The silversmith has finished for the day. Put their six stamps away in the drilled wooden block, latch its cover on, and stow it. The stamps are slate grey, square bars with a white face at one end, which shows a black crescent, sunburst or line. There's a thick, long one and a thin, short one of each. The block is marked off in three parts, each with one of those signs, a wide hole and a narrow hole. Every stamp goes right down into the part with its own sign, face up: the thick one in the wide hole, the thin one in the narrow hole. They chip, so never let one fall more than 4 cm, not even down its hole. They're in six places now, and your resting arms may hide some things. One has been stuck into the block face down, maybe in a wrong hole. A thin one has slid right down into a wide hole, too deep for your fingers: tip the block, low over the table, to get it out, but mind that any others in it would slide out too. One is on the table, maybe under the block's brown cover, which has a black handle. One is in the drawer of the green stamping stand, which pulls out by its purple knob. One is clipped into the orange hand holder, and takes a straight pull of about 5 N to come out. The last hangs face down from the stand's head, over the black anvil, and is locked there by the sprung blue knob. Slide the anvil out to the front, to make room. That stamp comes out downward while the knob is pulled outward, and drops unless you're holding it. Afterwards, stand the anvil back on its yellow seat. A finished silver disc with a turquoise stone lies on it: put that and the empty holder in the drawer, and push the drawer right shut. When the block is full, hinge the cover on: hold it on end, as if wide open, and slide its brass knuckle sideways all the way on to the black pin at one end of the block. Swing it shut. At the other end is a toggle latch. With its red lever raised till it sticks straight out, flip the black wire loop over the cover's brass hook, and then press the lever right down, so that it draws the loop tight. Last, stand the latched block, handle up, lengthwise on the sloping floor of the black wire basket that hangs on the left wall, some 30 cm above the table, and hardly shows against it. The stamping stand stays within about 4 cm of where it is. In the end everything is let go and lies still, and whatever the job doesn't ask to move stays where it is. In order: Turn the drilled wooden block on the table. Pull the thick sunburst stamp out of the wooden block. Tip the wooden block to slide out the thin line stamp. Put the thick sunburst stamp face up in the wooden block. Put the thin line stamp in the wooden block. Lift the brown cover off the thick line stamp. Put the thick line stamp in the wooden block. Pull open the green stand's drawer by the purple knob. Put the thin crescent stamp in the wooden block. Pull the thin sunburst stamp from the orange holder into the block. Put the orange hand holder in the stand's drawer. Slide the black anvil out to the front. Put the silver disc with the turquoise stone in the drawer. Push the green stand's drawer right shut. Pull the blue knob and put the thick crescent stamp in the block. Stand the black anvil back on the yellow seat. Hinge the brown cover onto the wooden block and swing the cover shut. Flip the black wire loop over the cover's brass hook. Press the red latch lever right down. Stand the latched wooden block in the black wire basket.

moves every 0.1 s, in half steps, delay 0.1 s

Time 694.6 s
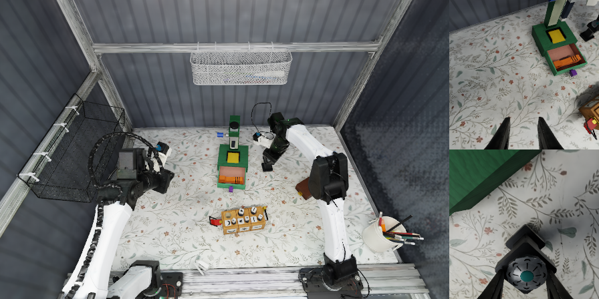C550 R551704401486598513565499576044 L452661356529570565592500460028

R501514498498502499492
R501514498498500499492
R501514498498500499495
R501514498498500499495
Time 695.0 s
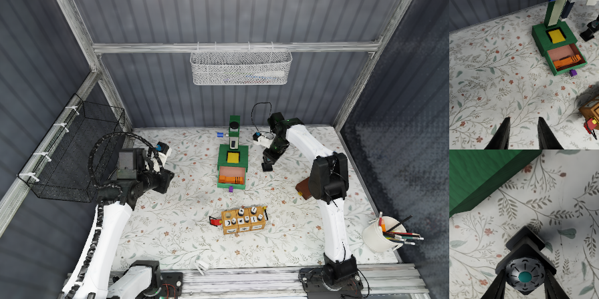C550 R551704401486598513565499576040 L452661356529570565592500460028

R501514498498500499506
R501514498
R501514498
R501514498
R501514498
R501514498
R501514498
R501514498
R501514498
R501514498
R501514498
R501514498
R501514498
R502484494498502499500
R505456489
R512458462506516502500
R519460436515528506500
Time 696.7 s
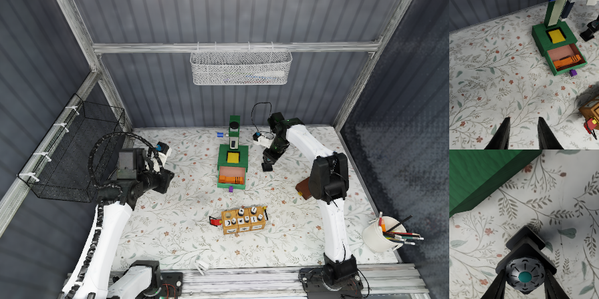C550 R551704401486598513566500575040 L452661356529570565592500460028

R518462443517526505500
R495460465523532508500
R469462502533536510500
R452464501536544511500
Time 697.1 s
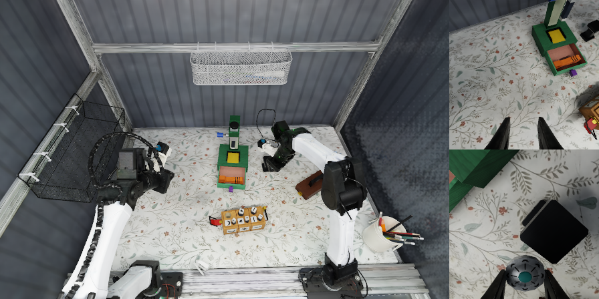C550 R552704389486598515574500567041 L452661356529570565592500460028

R441452505540548513500
R436442516546550515500
R438442521547554516500
R441446520545556517500
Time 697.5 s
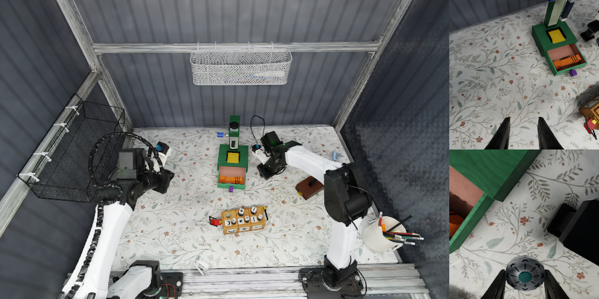C550 R542706383487595528584496553040 L452661356529570565592500460028

R444446519545558517500
R442444523544558519500
R440440522546558520500
R434438537544554519500
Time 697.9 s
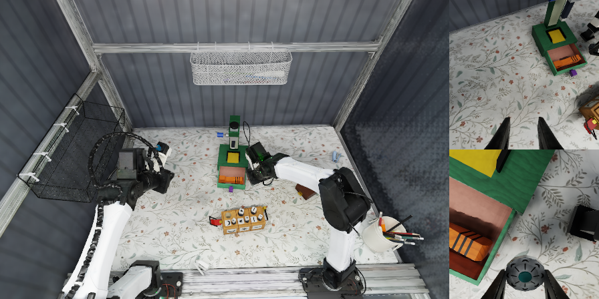C550 R531706381491590542594494534040 L452661356529570565592500460028

R437442545539548517500
R445448552533542514500
R460454552528536512500
R469462546524530510500
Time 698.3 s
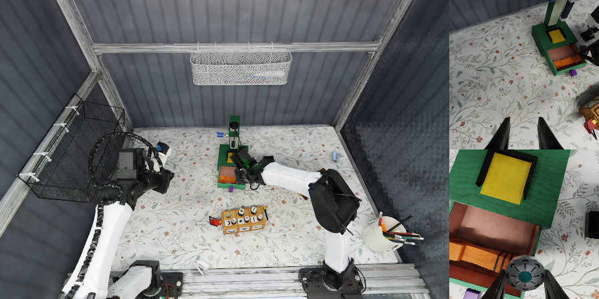C550 R519704382494584554598496517040 L452661356529570565592500460028

R476466540521524507500
R477470538519520506500
R480470537519516506500
R483466534519514506500
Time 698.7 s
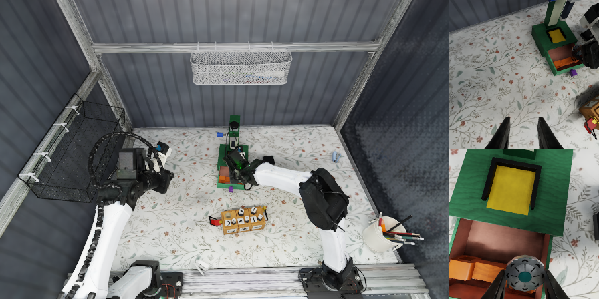C550 R516706385497582557600497509040 L452661356529570565592500460028

R483464534519514506500
R480462535517512505500
R479464534517512505500
R484464532517510505500
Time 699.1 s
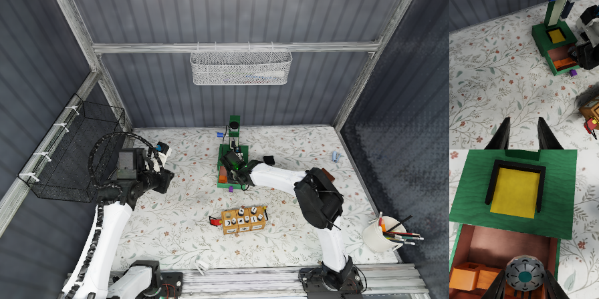C550 R513707386499581559600498506040 L452661356529570565592500460028

R493464527515510505500
R495462526514508504500
R498460525514508504500
R496460524514508504500
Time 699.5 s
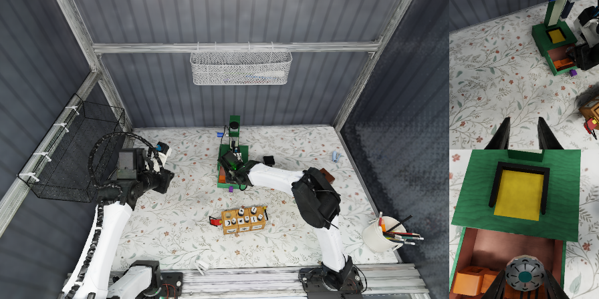C550 R512708387499580560600498505040 L452661356529570565592500460028

R498460525514508504500
R497466523512506503500
R501478513508504501500
R501488507
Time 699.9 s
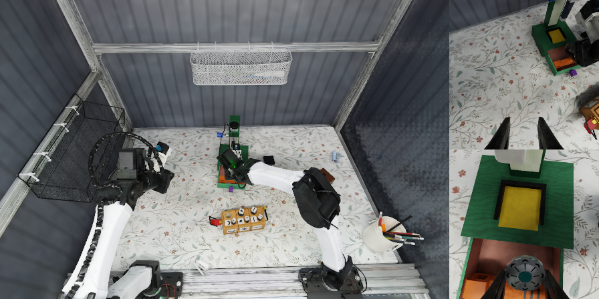C550 R511704389499577563600499502040 L452661356529570565592500460028

R501494503
R499494502
R499496502
R500496500
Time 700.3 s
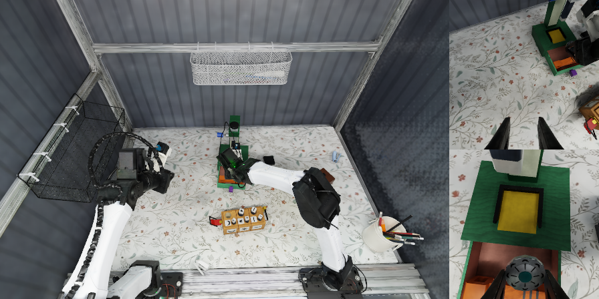C550 R511703390500576564600499501040 L452661356529570565592500460028

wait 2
R501512498
R500524496
R500528496
R505540493
R506544492
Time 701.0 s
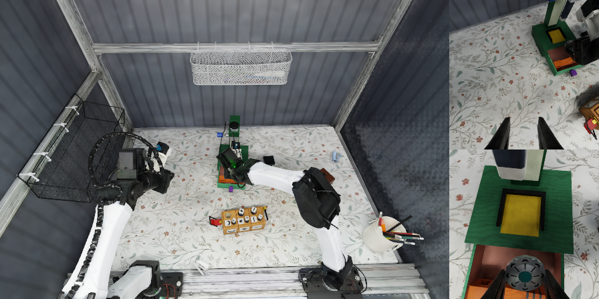C550 R511703391499575566600501501040 L452661356529570565592500460028

R507550490495500496500
R507552490495500496500
R507550490495500496500
R507550490495500496500
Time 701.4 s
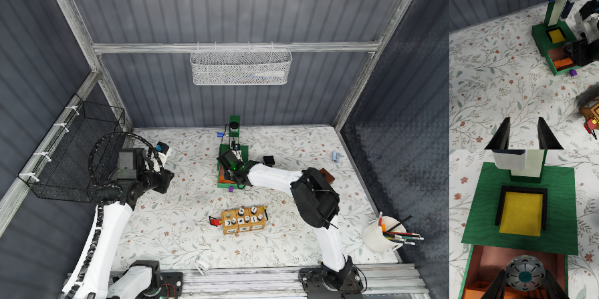C550 R510706391498575566600501501040 L452661356529570565592500460028

R507548490495500496500
R507546490493500495500
R507542490494500493500
R507536490494500493500
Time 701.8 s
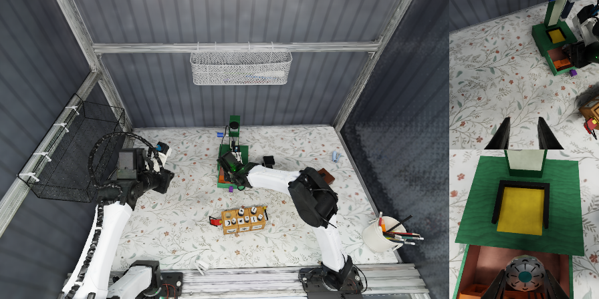C550 R510708391498575566600502501040 L452661356529570565592500460028

R508532491495500496500
R507528490495500496500
R507528490495500496500
R509528489495500496500
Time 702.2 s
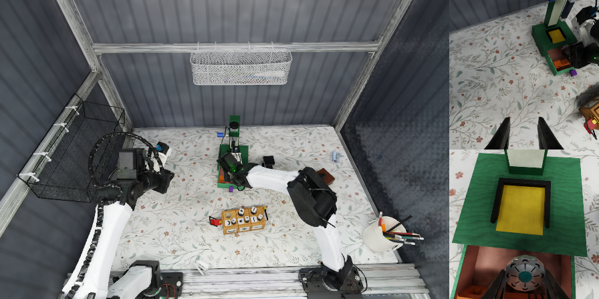C550 R510709391498575566600501501040 L452661356529570565592500460028

R509526489495498496500
R506522492495498496500
R502510496
R499506497
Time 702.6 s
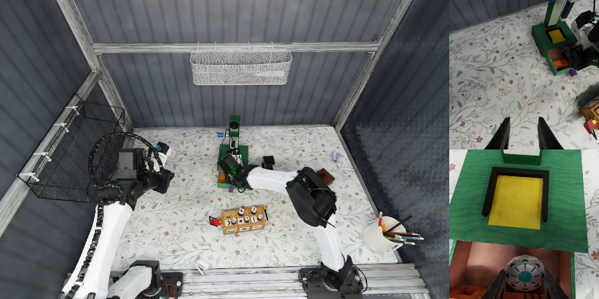C550 R511712390500576565600500501040 L452661356529570565592500460028

R500506496
R500506496
R500506496
R500506496
R499506497
R500506496
R499506497
R500504496
R500504496
R501504498
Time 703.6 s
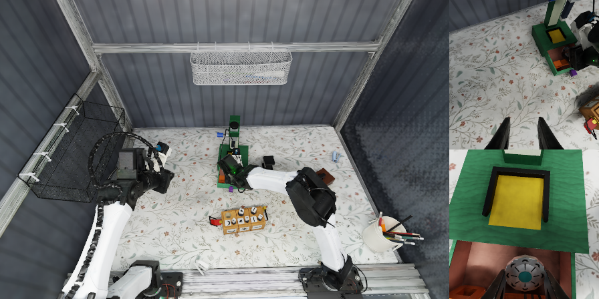C550 R511712390500576566600500501040 L452661356529570565592500460028

R499504497498500499514
R501504498498500499509
R502504496498500499505
R503504497
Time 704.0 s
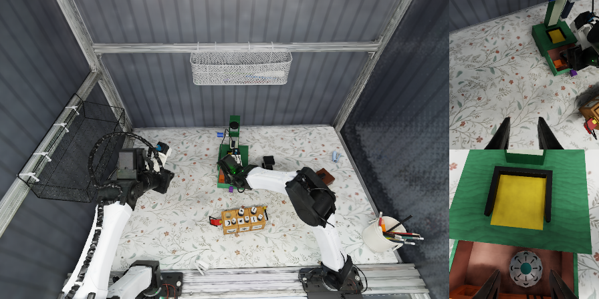C550 R511712390499576565600500501051 L452661356529570565592500460028

R503502497
R503502497
R503502497
R503502497
hold
R503458497
R503414497
R499382493
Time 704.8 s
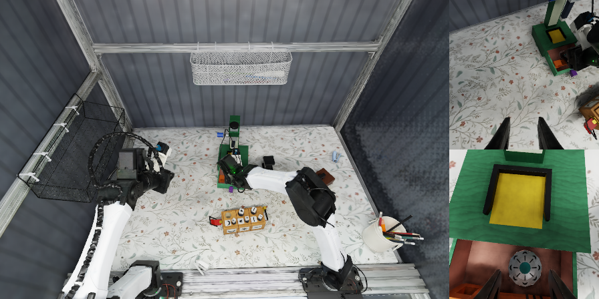C550 R511712390500576565600499501050 L451661356529570565592500460028

R488350493506504507500
R484360502513504510495
R469388480512506512495
R463426460509510510492
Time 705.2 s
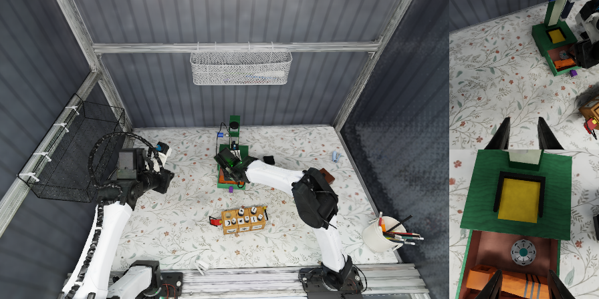C550 R511702386503581559600495502047 L451661356529570565592500460028

R461444455508512508492
R457460458509514510492
R461478464511516509492
R466498468509518508492
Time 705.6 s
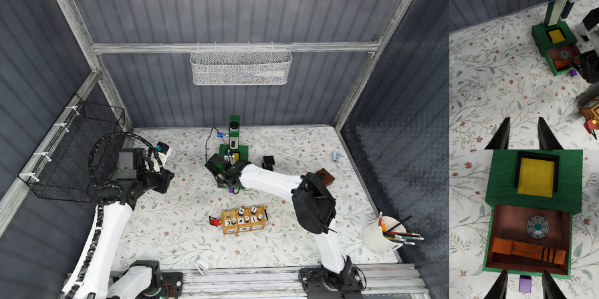C550 R504701375503583556600496501035 L451661356529570565592500460028

R472496484512514507492
R476500494512512507492
R482496507514512508492
R484498511516510509492
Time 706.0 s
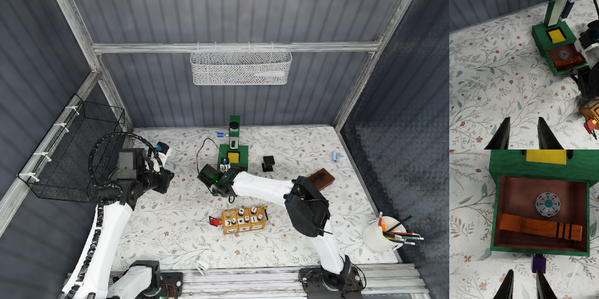C550 R501706368506585553600495497023 L451661356529570565592500460028

R483500510514508508492
R483498510516506509492
R481494514516506509494
R483492514517506507495
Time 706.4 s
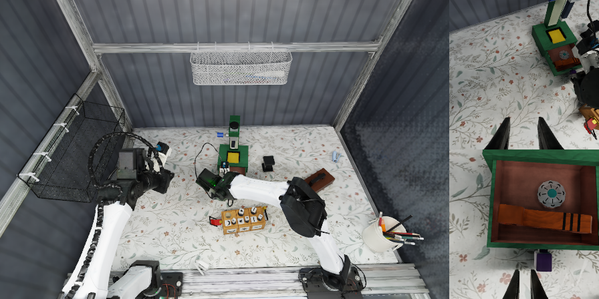C550 R500710366507585552600495494011 L451661356529570565592500460028

R482490516517506507495
R482488516517506507495
R482488516516504509500
R485482520516504509500
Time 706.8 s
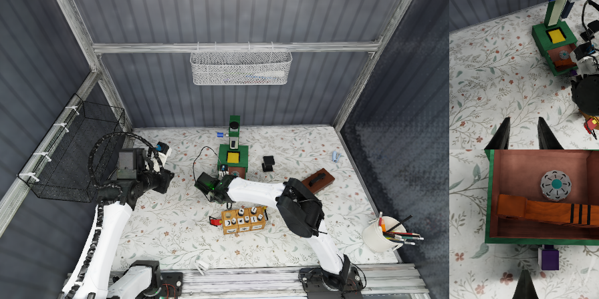C550 R499713365508585552600495493000 L451661356529570565592500460028

R487478520517504507500
R487476520517504507500
R489476521517502507500
R488474523517502507500
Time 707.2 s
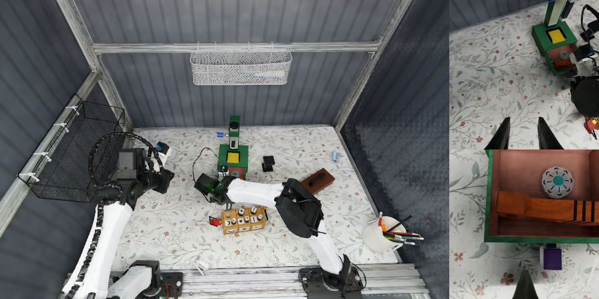C550 R499714365508585552600496493000 L451661356529570565592500460028

R488472523517502507500
R489472519515502506500
R492476514511502505500
R494480508507500505500
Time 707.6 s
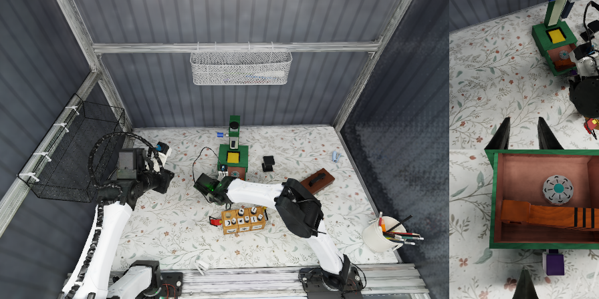C550 R498713367507583556600497491000 L451661356529570565592500460028

R496484505
R497488501
R498488499
R501490498
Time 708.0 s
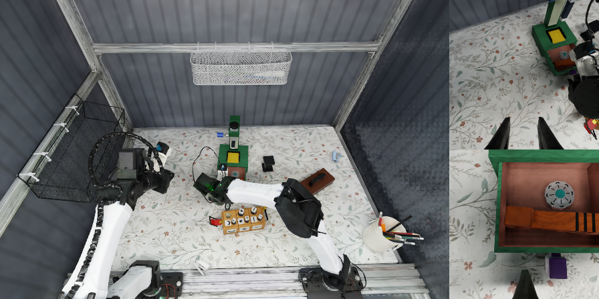C550 R497712368506581558600499491000 L451661356529570565592500460028

R501490498
R501492498
hold
hold
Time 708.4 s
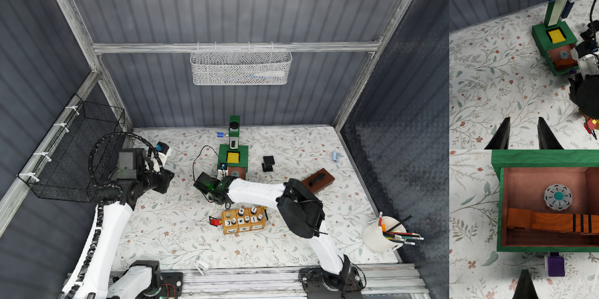C550 R497711368505581558600500491000 L451661356529570565592500460028

R501504498
R501504498
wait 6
R504516517
R508528536498502499500
R509522560505502498500
R507516584512502498500
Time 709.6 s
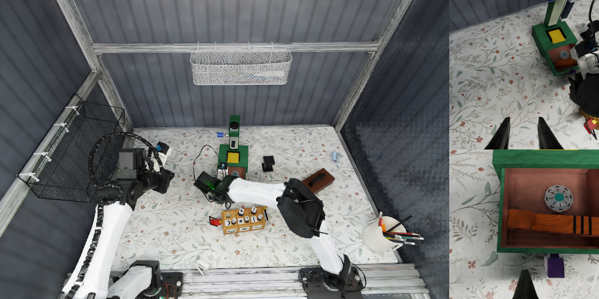C550 R497711368505581558600499492000 L451661356529570565592500460028

R504512597516502498500
R497506601520500500500
R497504582520502500500
R497502577520502500500
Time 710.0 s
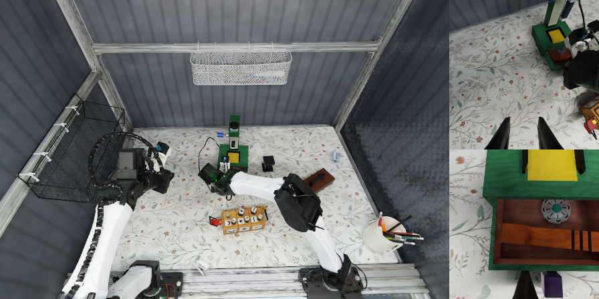C550 R500712379506579561600499492000 L451661356529570565592500460028

R497502573520502500500
R498502575520504500500
R499500572519504502500
R499500563517504501500
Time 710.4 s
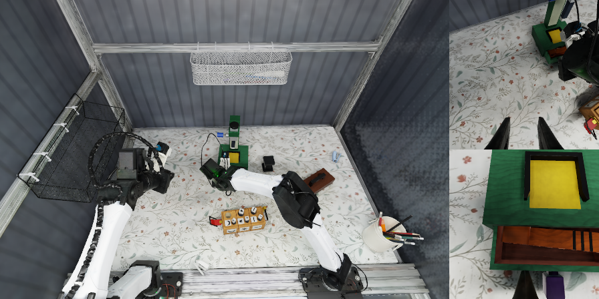C550 R500712386506577564600498493000 L451661356529570565592500460028

R498500556515504500500
R499500552515504500500
R498500545514504502500
R499504543512506503500
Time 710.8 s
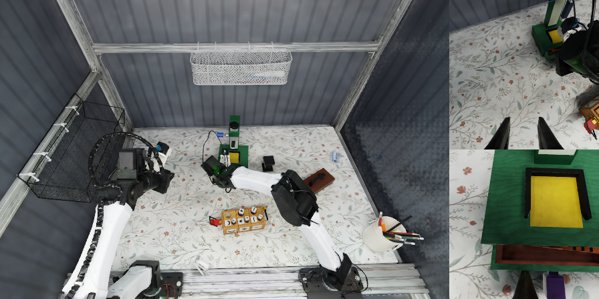C550 R500712391506574567600498494000 L451661356529570565592500460028

R498506545512506503500
R499510548512506503500
R499512543513506501500
R499510537510506502500
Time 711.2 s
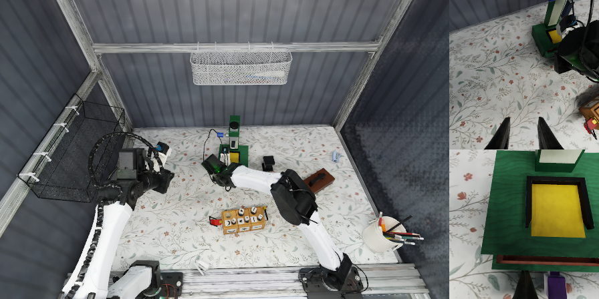C550 R500712393506573568600498493000 L451661356529570565592500460028

R499510532510506502500
R500508530508506501500
R501508529508506501500
R501508529508506501500
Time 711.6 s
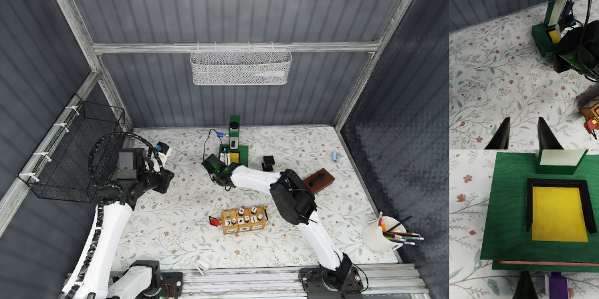C550 R500713394506573569600498493000 L451661356529570565592500460028

R501506522508504501500
R503502514506502501500
R500500509
R500500509
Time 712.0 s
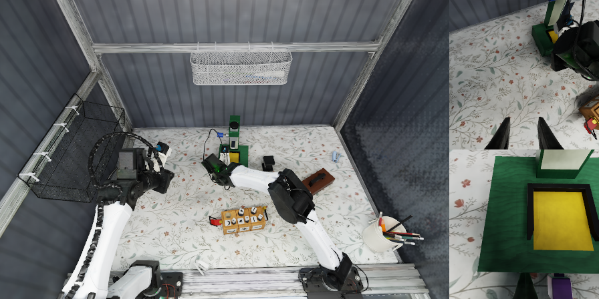C550 R500714396507571570600498492000 L451661356529570565592500460028

R500500509
R500500509
R500500509
R500498509
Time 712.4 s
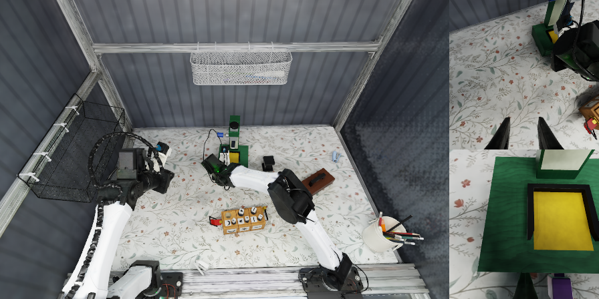C550 R500714396507571570600498492000 L451661356529570565592500460028

R500498509
R500498509
R500498509
R500498509
R499478487 L507500514508510501500
R497458466503498503500 L516502529515520500500
R498446455505496504500 L519504537520526500500
R520428454507484509507 L524506545524532500500
R538408462511472516507 L530500552529538499500
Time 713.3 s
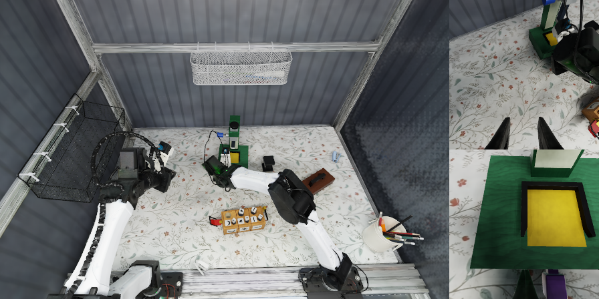C550 R502713395508569572600497492000 L453662359533568566589502454028

R530412471511470516507 L528494545527534499500
R533412484514462517505 L531492548531538498505
R533420488516454518505 L534492552536542498505
R533432479516444518506 L538496558538546499500
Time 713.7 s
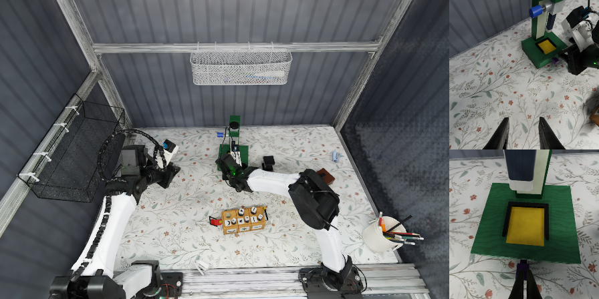C550 R511703393497564577600503502006 L456663366543561567580507441031

R518422484519438521500 L541496561540550498500
R497420492522434525505 L544492560542552499500
R488426493525430524500 L542488560545552498500
R476442494523428523505 L543486558546552498505
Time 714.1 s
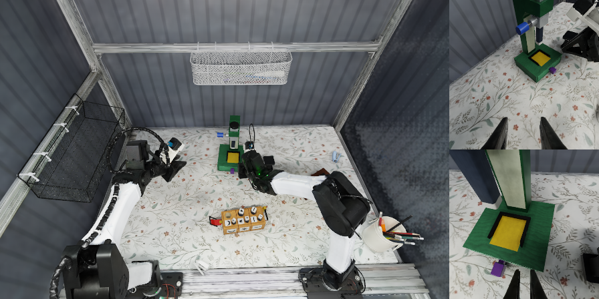C550 R521696394477556580597509522012 L461666376558551564567516427032

R472456494524426521500 L543480558547552497505
R466456492524426521506 L542472560549554497500
R465458489525424522500 L540468559552554496500
R464464487524424521505 L542470555550554495500
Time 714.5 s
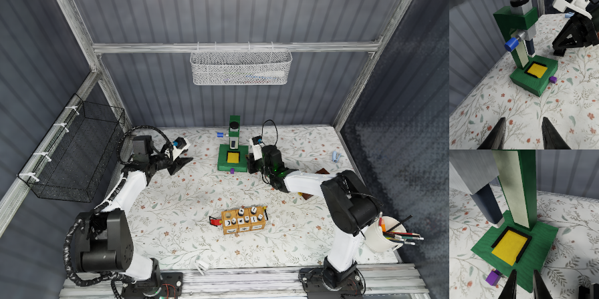C550 R524690399454543578588512545019 L466669385572541556549527417037

R466476483520424520500 L547476549547554497500
R466480479519424517505 L545480548545554496505
R465470480521424518500 L544484545545554496505
R464456482524422521506 L541488542543554497500
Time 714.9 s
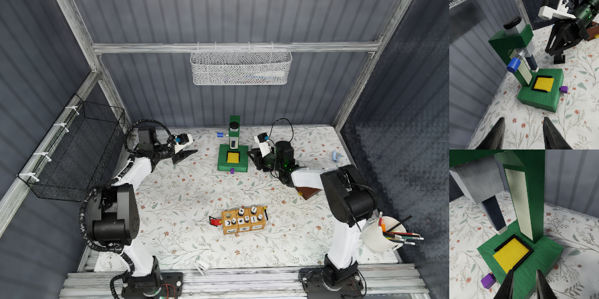C550 R526689404433532567573513567025 L471668396584530545530544415040

R469454482524422521500 L542494538541554496500
R473460477522424520505 L546496535537554496500
R474466474521424518500 L546504529535556495500
R475470467519428517506 L553510519524548495505
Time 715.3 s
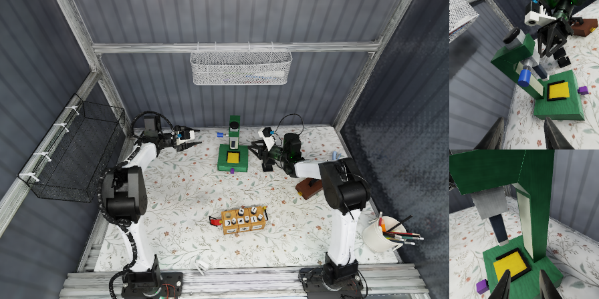C550 R527685409416518551553508585032 L475666407593522530510563423041

R476474465513436514500 L555518504515540496505
R478478460510444513500 L556520492505530493500
R480482461505450509500 L550516491502526494500
R481486459501460507500 L533512490498518495500
